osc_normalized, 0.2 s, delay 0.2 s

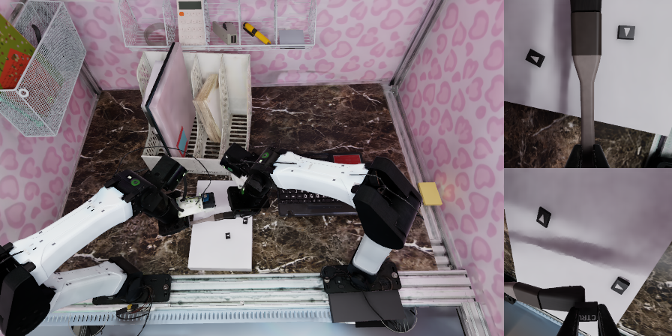R 169 13 97, -12 37 -92, 16 -91 -38, 16. L 147 153 103, 2 -26 -97, -98 -19 3, 10. Camera -137 -27 875, 50 0 -87, -4 -100 -2

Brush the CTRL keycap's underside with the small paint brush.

[0.001, -0.001, -0.004, -0.006, -0.005, -0.001, 0.80, -0.003, 0.001, 0.003, 0.000, 0.000, 0.000, 1.00]
